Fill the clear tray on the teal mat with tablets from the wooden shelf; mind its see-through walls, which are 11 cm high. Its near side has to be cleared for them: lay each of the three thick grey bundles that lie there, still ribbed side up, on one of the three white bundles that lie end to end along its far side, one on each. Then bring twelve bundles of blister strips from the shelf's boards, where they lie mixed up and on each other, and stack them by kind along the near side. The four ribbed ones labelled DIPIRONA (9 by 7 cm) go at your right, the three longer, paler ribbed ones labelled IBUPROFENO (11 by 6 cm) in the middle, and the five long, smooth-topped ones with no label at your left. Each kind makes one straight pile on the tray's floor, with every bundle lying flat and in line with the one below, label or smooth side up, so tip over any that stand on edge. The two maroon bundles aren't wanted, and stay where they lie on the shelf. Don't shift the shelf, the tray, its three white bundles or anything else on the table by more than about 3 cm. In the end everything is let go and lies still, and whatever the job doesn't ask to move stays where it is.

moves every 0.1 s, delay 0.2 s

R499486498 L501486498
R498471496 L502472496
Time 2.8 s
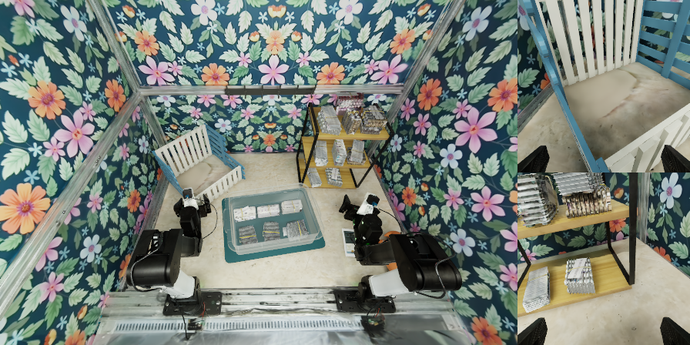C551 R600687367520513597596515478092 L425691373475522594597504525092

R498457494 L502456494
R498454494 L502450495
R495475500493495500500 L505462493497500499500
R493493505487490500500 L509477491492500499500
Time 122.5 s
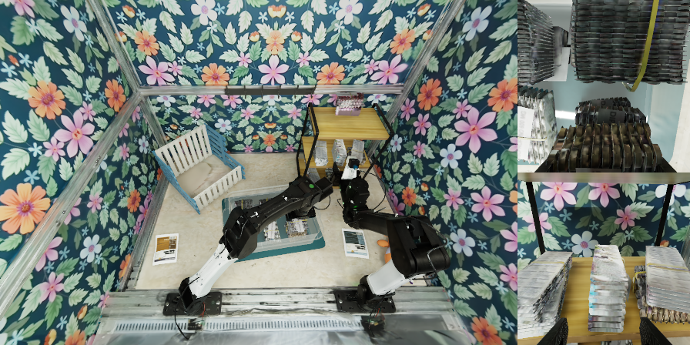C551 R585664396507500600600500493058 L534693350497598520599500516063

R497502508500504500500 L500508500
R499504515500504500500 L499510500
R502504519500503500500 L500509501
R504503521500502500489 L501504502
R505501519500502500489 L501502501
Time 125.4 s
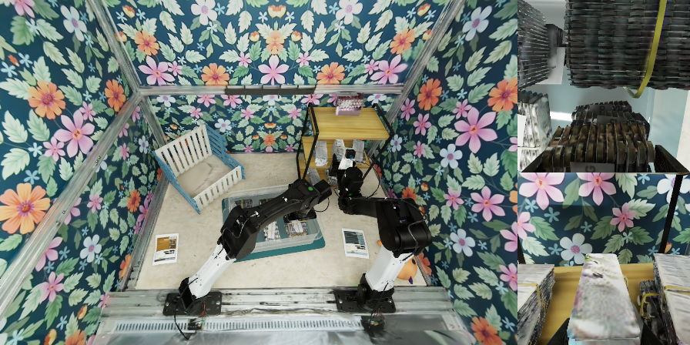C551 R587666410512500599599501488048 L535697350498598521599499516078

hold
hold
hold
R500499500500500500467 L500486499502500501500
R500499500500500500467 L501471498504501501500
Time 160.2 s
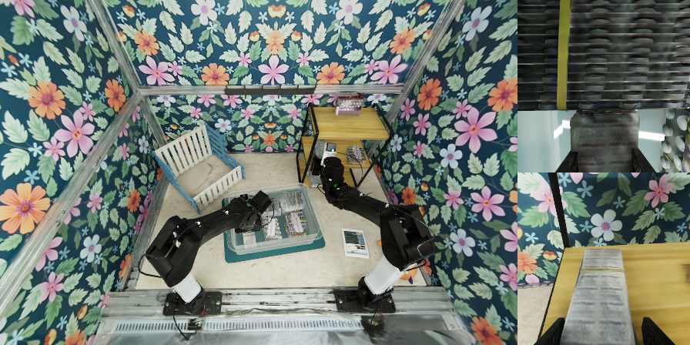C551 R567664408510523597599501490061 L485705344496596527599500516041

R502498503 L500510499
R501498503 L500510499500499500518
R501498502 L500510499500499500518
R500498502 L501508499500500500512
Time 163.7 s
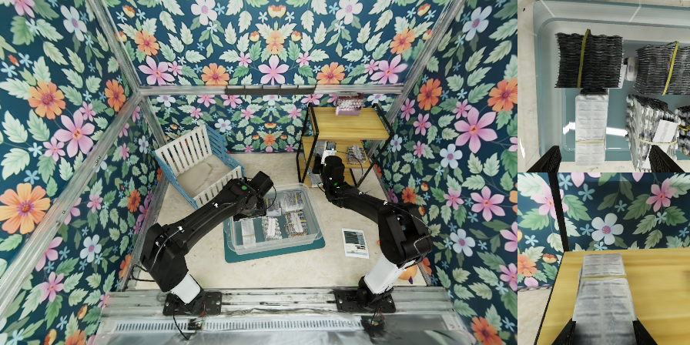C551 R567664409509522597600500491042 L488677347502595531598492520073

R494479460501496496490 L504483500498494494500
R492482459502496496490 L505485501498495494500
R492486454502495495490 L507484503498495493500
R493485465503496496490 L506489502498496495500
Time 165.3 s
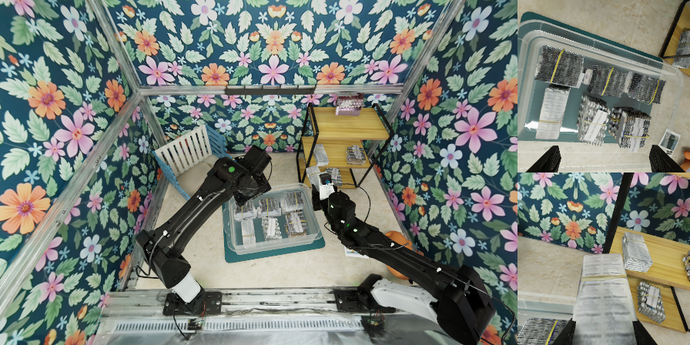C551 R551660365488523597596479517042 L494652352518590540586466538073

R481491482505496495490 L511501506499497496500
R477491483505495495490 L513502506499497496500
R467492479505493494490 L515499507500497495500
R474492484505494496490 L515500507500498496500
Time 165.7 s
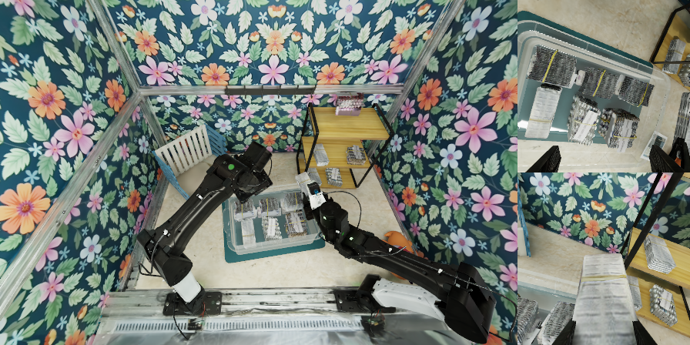C551 R542661358481523595593472526042 L495649353520588542583462541073

R474492488505495497490 L515503507500499497500
R471488489507495498490 L516505507500499497500
R464487486507493498490 L517507508501499497500
R468484489507494499490 L516506509501499497500
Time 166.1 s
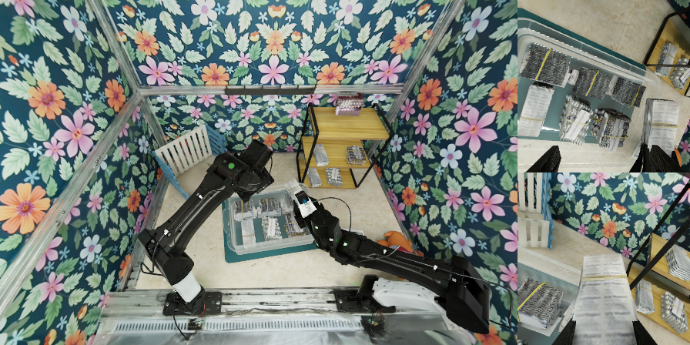C551 R532664352474525593587465534042 L497648354522588543580459544073

R474478493508495502490 L515509509
R477474496508497503490 L514513508
R477474495508497504490 L514515508
R478475495507497504490 L513517507
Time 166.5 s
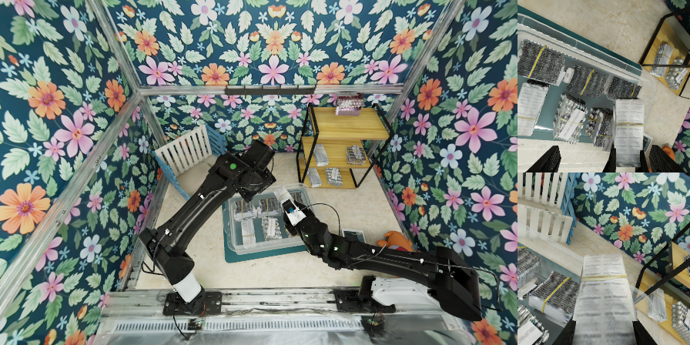C551 R524667348468526591581458541042 L499647354524586544578456544073

R482476497506498505490 L512516507
R485476498506498505490 L511516507
R486476498506498505490 L511516507
R486477497505498505490 L510515507
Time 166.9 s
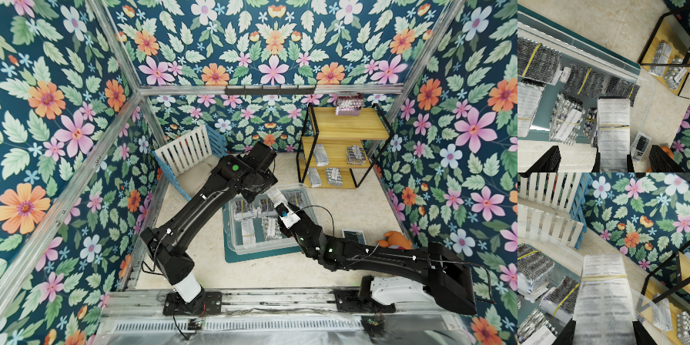C551 R519667347464525590578455543042 L500649354524586544578456544073

R485477497505498505490 L510514507
R485477498505498505490 L510514507
R488478499505499506490 L509514506
R491478499504500506490 L508514506
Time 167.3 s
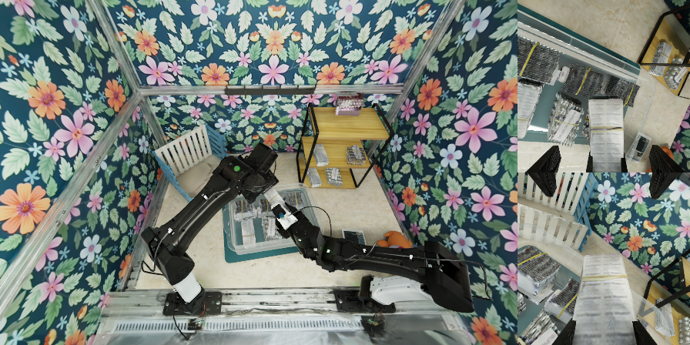C551 R516667346462524589577454545042 L501650355524586544578455544073

R493477499504500506490 L508513506
R493477499504500506490 L508512506
R494478500504501506490 L507512506
R494479500504501506490 L506511505
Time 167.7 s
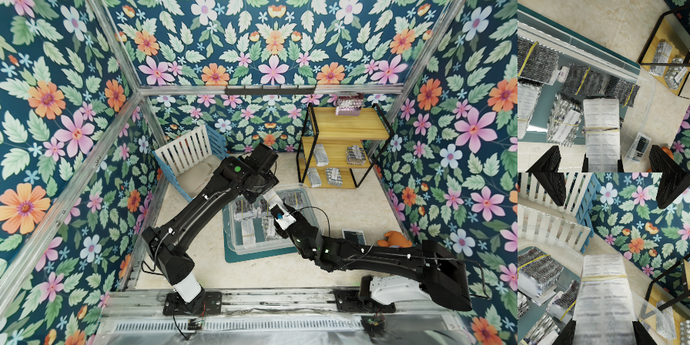C551 R515667346462524589576453545042 L501650355524586544578455544073

R495481500503501506490 L504507503
R498488500502500504490 L502502502
R500495500
hold
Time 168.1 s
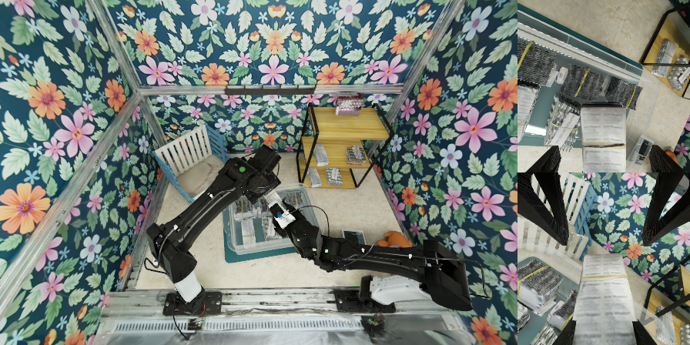C551 R514662346461519590579456543042 L503653356523587544579456544073

hold
hold
hold
L506513501
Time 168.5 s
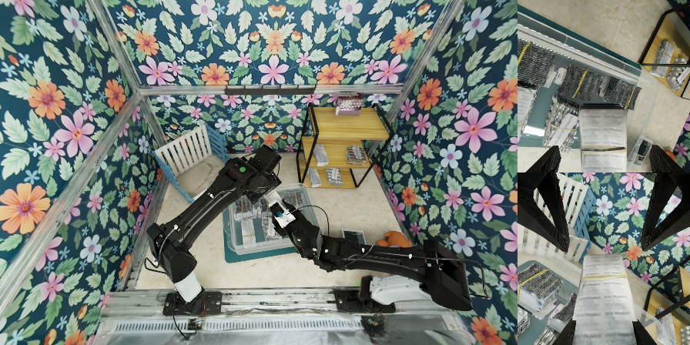C551 R514661346461519590579456543042 L503653356524587544578456544073

L513526502
L514527502
L515519504
L514513508503499497500
L510508507502499497500
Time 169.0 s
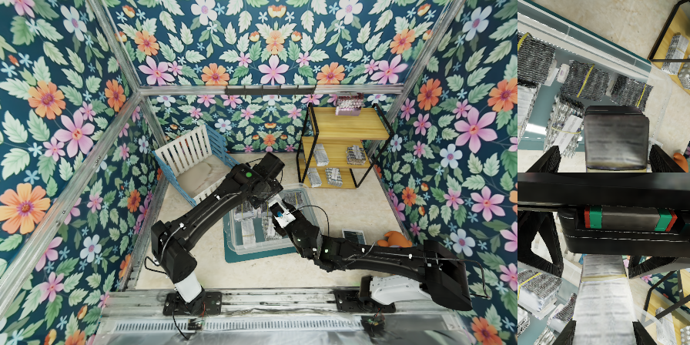C551 R514661346461519590579456543042 L506662356522588542580459544073

L507505505
L504501504501499499460
L503499502501500499460
L502500501500500499476
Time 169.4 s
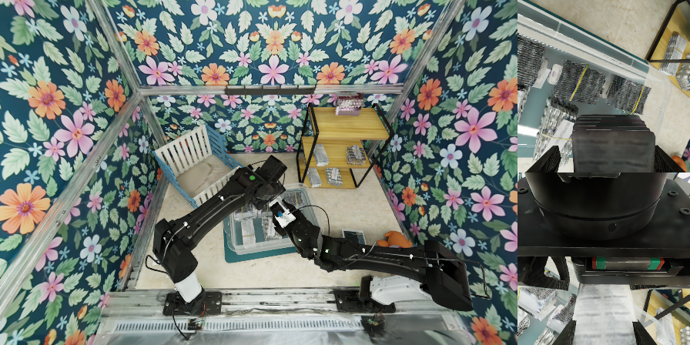C551 R514661346461519590579457543042 L508664357523587544579457544054

L501501501500500500486
L501501501500500500486
L501501501500500500486
R501500501500501501526 L501500501500500500488
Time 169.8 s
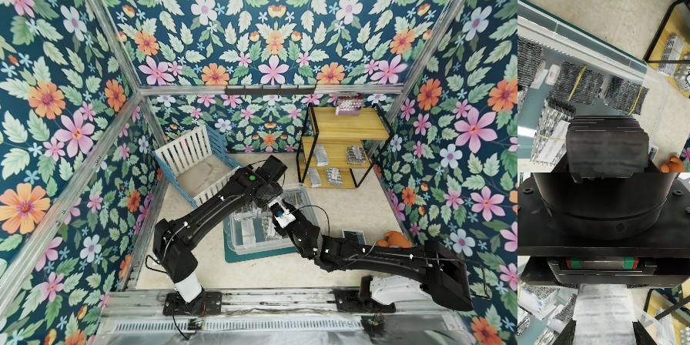C551 R513661345460519590578455544041 L508664357524587544578456544043

R501500501500501501526 L500500500500500500488
R501500500500501500519 L500500500500500500488
R500502500 L500498500
R501502500 L500498500
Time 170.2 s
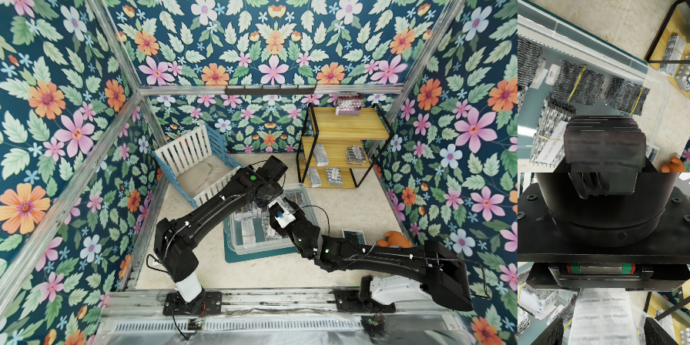C551 R513661345460518590579456544066 L508665357523587544579457544043

R501502501 L500498500
R507502487 L496497505
R514503474 L493497511
R514503474 L493496511
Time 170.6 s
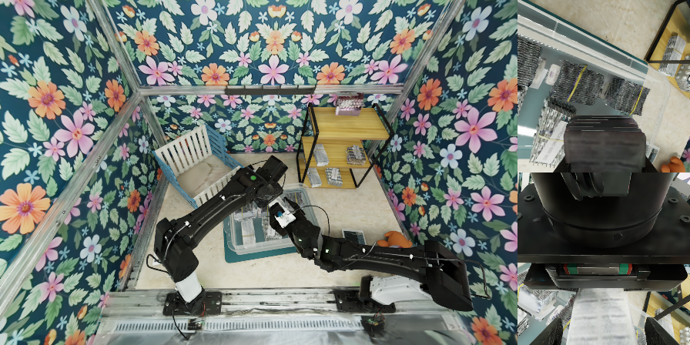C551 R514661345461518590579456543066 L508665357523587544579457544043

R523506484498503501500 L493498513499501501490
R533512495496507501500 L495498514498503503490
R540518506494508502500 L493501508497505505490
R541516515494508503500 L489505500496507507490
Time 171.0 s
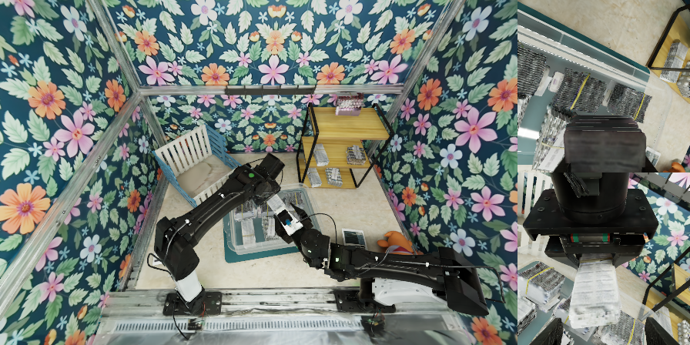C551 R520660338461516591581460542066 L506665361521587544579458545043

R538514521494508504500 L486508492495508507490
R532515523493506504508 L485510488495508508490
R527514525493504504508 L483513485494509509490
R526514527493504505505 L481514481494509510490
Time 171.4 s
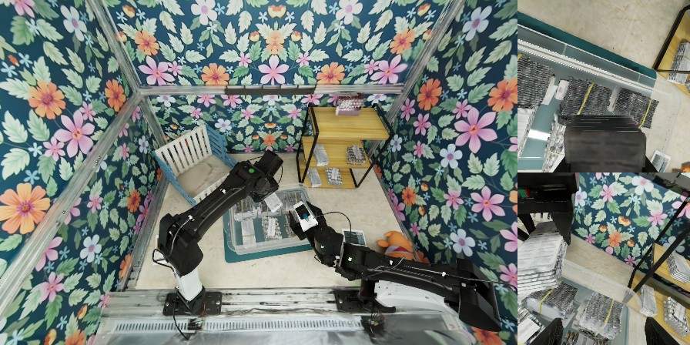C551 R535662345472518594589467533070 L503667362518589541583464542043

R516513518494501504500 L484508484496507507490
R513511519494500505500 L483506482497507507490
R514509523494501506500 L483505479497508507490
R520509530494504507500 L481506476497509508490
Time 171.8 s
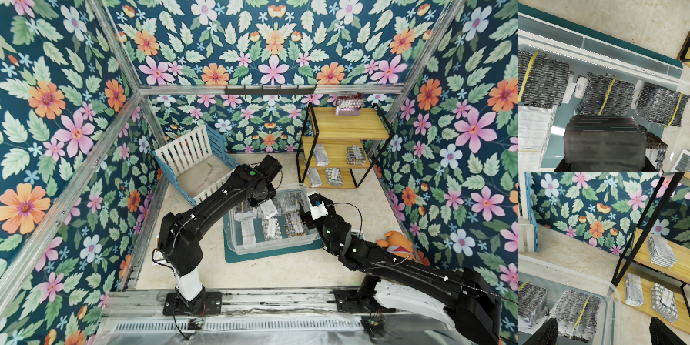C551 R544664353478520596593474526074 L500674358512593535589474538043

R512507524495502506500 L483503481498508506490
R508502525497501508500 L483505482499508507490
R509495530499502509500 L483507482499508508490
R514493537499504511500 L482511480499509509490
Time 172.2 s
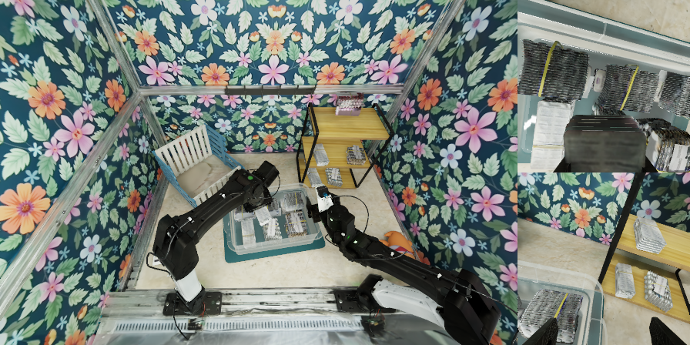C551 R553669361486526595596479520074 L496678353508595531593481533043

R509492530500502509500 L486506484500507507490
R507492530500501509500 L486507487500507506490
R509493533501501509500 L487508489501507506490
R513494539500503509500 L485513488500508507490
